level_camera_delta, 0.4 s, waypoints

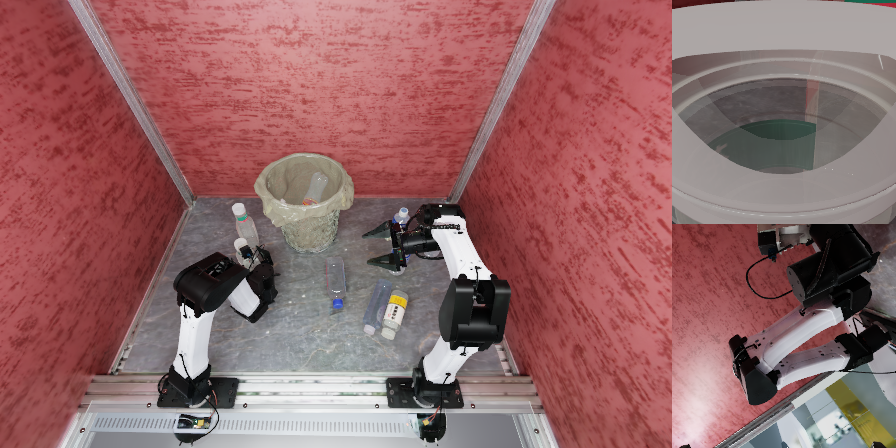R 92 607 415, -96 26 -1, 23 83 -50, 69. L -305 811 527, -56 8 82, 83 1 56, 84. Camera 885, 1 77 64, 100 -1 0

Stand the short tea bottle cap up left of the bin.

R500500500 L507501487499499501501
